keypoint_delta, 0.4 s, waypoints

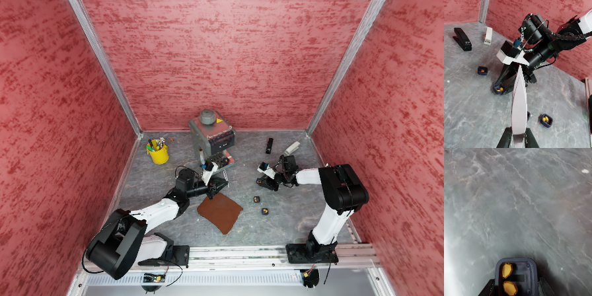R 223 850 480, -64 72 26, 39 0 92, 30. L 17 693 388, 90 21 37, 43 -35 -83, 8. Camera 870, 1 77 64, 100 -1 0

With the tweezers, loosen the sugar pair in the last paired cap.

R501505499500498505493499491 L500500499496504505503498491
